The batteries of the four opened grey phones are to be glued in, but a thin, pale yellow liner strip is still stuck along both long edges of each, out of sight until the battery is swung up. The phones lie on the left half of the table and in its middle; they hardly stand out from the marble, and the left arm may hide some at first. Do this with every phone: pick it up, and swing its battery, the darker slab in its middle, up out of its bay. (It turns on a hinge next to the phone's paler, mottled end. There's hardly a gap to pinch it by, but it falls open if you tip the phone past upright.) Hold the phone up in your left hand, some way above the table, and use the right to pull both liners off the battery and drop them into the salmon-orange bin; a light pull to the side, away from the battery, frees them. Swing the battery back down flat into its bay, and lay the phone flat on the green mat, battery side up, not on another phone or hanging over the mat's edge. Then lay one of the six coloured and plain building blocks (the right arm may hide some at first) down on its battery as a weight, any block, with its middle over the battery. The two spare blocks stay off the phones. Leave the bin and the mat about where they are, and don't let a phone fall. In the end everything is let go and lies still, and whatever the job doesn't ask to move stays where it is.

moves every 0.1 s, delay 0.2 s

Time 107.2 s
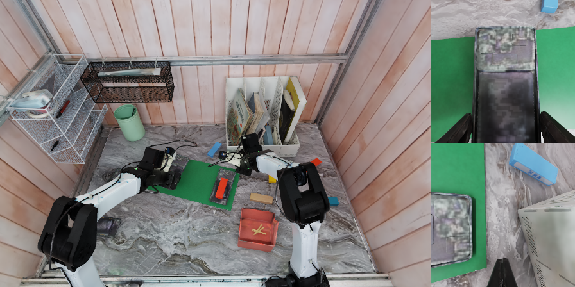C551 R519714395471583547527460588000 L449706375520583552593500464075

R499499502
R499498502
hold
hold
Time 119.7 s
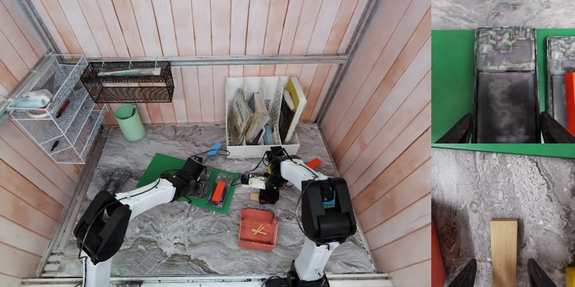C551 R542717356476597503523503597054 L476715369514586550595501470075

R501512499 L500514497
R501511499 L500514497
R501508499 L500514496
R501505499 L500514496
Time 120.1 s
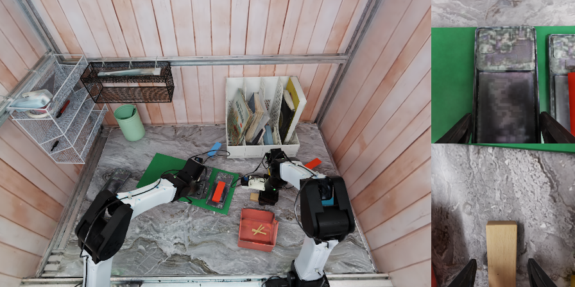C551 R542720356476597504523502597054 L476717369514586549595502470075

R501504498 L500513495
R501504497 L499513494
R501503497 L499513494497501500490
R501502498 L498513494497501500490
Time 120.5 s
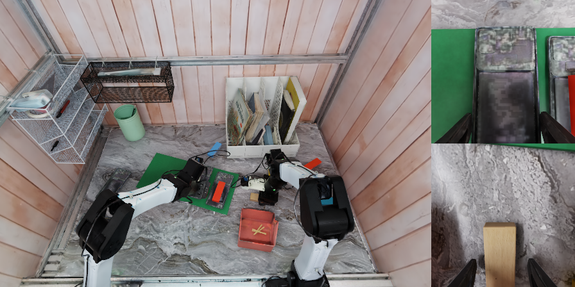C551 R542721357476597504522502597054 L476717369515585550595501470075

L498513494497501501490
L498512493497501501490
L498508495
L499504497
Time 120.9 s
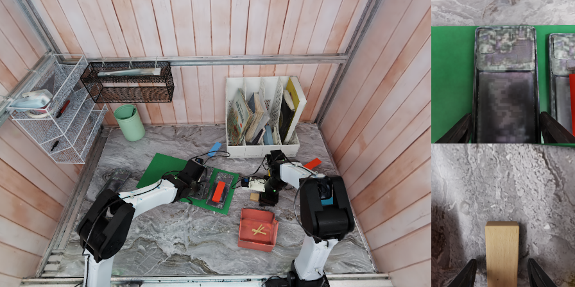C551 R542721356475597504522502598054 L476719368515586549595501470075

hold
L500501498
hold
L499501498
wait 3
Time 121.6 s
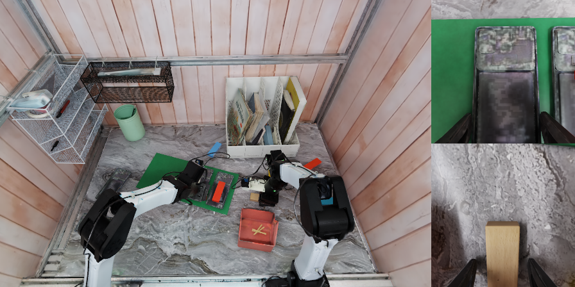C551 R542721356475597504522502598054 L476720368515586548595500469075

L499501499
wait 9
R500500500500500500460 L499500499499500501514
R500500500500500500460 L499500499499500501509
R500500500500500500478 L499500499499500500507
R500500500500500500485
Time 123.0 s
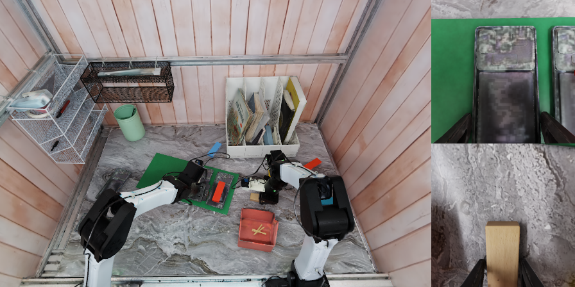C551 R542721356475597504522502598030 L476720367514587547595501469085

R500500500500500500485 L502498502
R500500500500500500485 L502498502
L502498502
R499492500500502500490 L501489503
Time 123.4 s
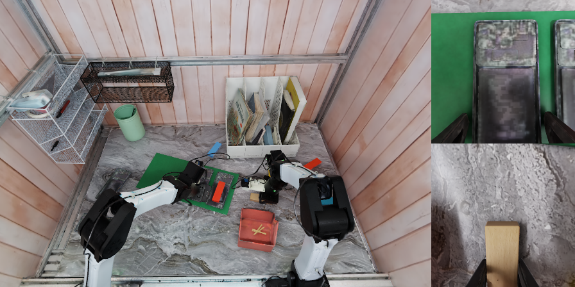C551 R542721356475597504522502598030 L476721367515587546595501469084

R497485500500503500490 L501480502
R494465501500508500490 L497460502
R490446503500513500490 L493442502
R477440510503522499490 L467444501503500499505
R464443513504529499490 L442455500504500498505
R452463511501537498490 L418476496503500500500
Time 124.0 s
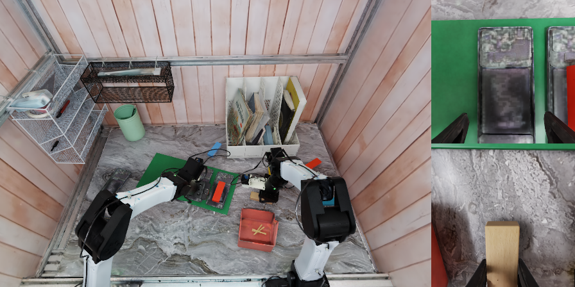C551 R540712357475597505531503595030 L475711367515587546595500469086

R449478512500544498490 L410493493502501501500
R447484517501550498490 L415497494503503500500
R446488522502553498490 L422493496505505499500
R446489526503554498490 L425487500507507498500
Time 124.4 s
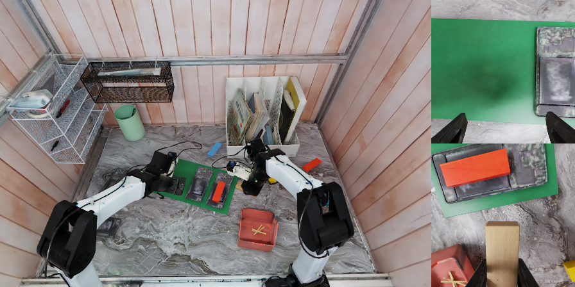C551 R522705358479597510559504581030 L444707366511588546597501475088

R446487527504555498490 L425486500508508498500
R447487526505555499490 L425490499508508498500
R448488524505555498490 L425494497507509498500
R450493522505555498490 L430500497506509499500
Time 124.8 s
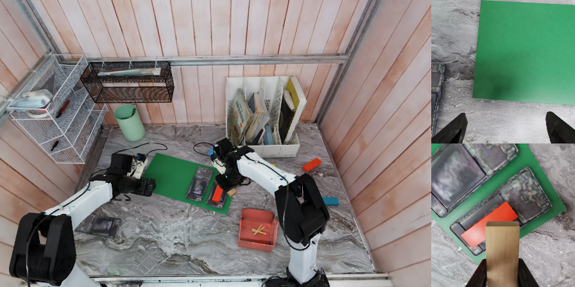C551 R501704363488598516588503547030 L415706365512586549597500477088

R452498520504554497490 L433505497506509499500
R460502516504550497490 L447510498505510499500
R468504513504545497490 L456511501504510499500
R483501508504535496490 L472504505505509499500
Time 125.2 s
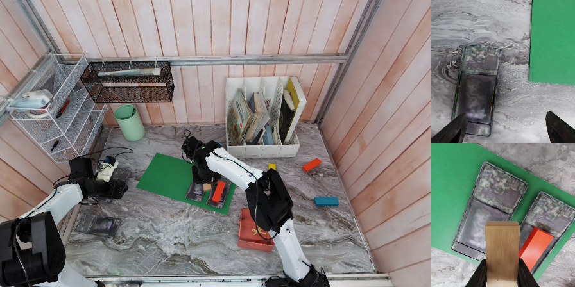C551 R481705370497598520600502502030 L389709363513585551597499476088

R492498506504527495490 L482498507505508499500
R502494503504518495490 L494497505504506499500
R505492503504511496490 L500497504503505499500
R507492502504506496490 L503498502502504498500
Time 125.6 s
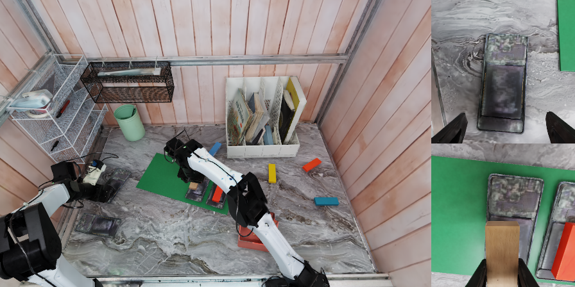C551 R474708372504598520597502475030 L380711364515584552596500472088

R504492504505504497490 L503498502502503498500
R502491506506503497490 L502498502502502498500
R501491507507502498490 L501499502
R500493506506501498490 L501499501
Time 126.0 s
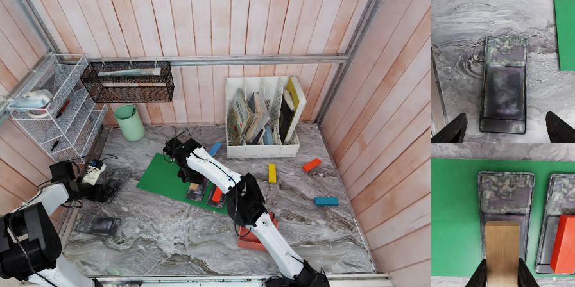C551 R476708371507598518595499470030 L381710364517583553595500470088

R499497504504500498490
R499497503
R499498502
hold
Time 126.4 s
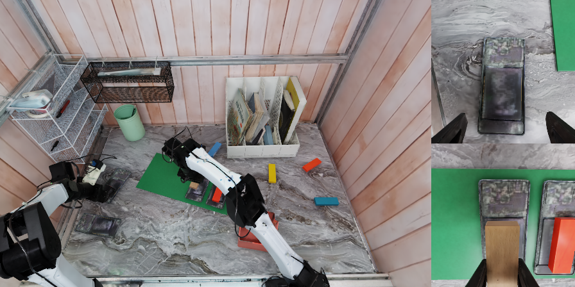C551 R476706372509597523595499469030 L381710364518583553595499469088

hold
hold
hold
R500508498 L500507504500501500500
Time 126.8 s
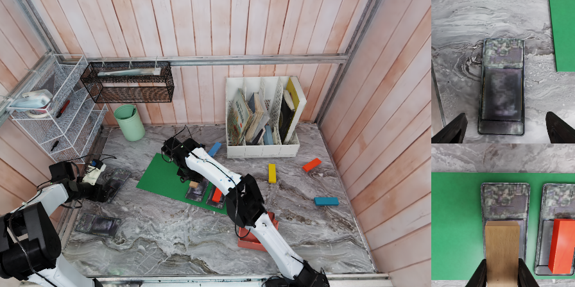C551 R476706372509597523595499469030 L381710364519583553595499469088

R501516497 L500513507500502500500
R501520495 L500519509499503500500
R499513497 L501519510500503501500
R495501501504500505490 L501514510501503501500
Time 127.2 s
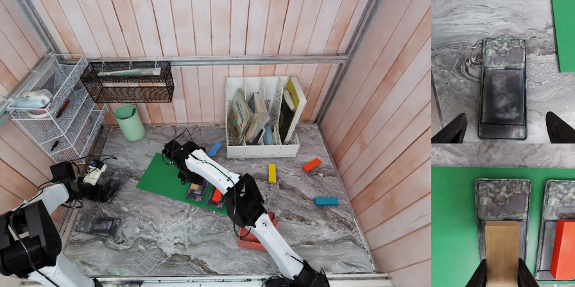C551 R478714371513597520595494470030 L381714365519583552595498468088

R493494503505500506490 L502510509502503501500
R494491503504500506490 L502507508502503501500
R494492503503500506490 L502506507
R495495502502500505490 L503506506
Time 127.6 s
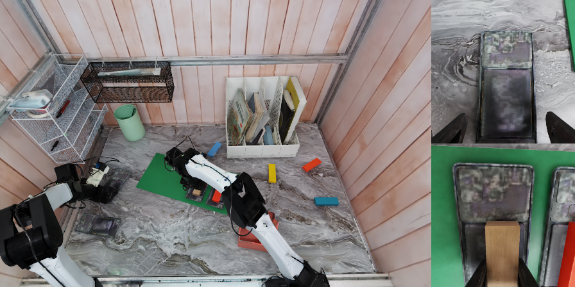C551 R478718370513597520595494470030 L380719367520583552594499466088

R495498502502500504490 L503507504
R495500501502500504490 L503508503
R495500501502500504490 L503507502
R495500501501500504490 L504506500
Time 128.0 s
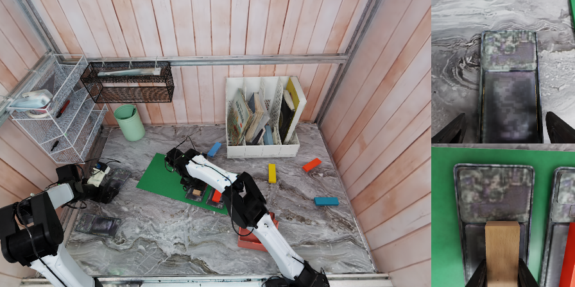C551 R478718370512597521595495469030 L380721368520583553594500466088

R495500501501500503490 L504505499
R495500501501500503490 L504504499
R495500501501500503490 L504504499
R495500501501500503490 L504504499
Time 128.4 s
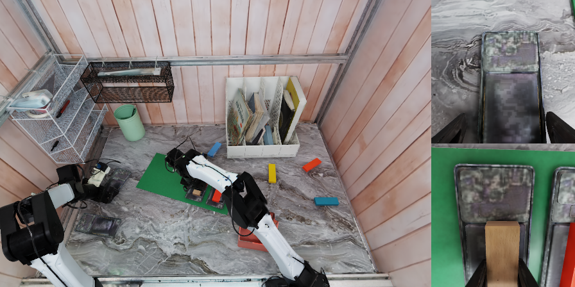C551 R478718370512597522595495469030 L380721368520582553594500465088

R496500501 L504504499
R495500501 L503503498
R495500501 L503503498
R495500501 L502503497
R496500501 L501502497
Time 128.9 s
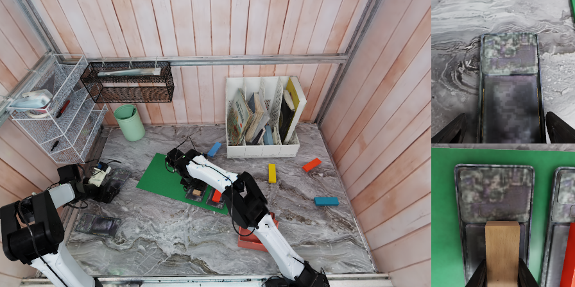C551 R478718370512597522595496469030 L381721369520582554594500465088

R495500501 L501502498
R495500501 L500501498
R496500501
R496500501500500503520 L500501499499500500469
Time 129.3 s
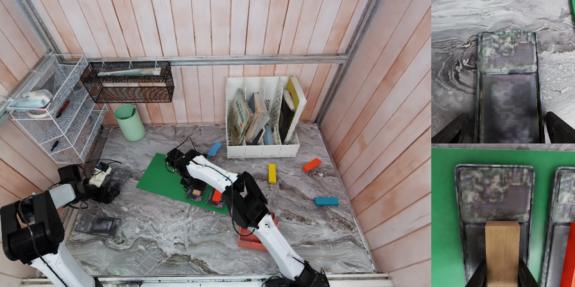C551 R478718370511597522595496469030 L381722369520582553594500465088

R496500501500500502520 L500501499499500500469
R496500501500500502516 L499500499499500500483
R500499498 L499500499499500500484
R501499497 L499500499499499500483
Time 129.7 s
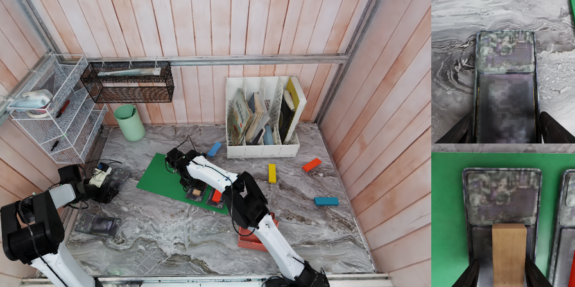C551 R476718371508597525595500469048 L381722368521582553593500464075

R502499497
R502490497 L504496492495498498490
R502482498 L509491484491497497490
R502458499 L507463495497497501490
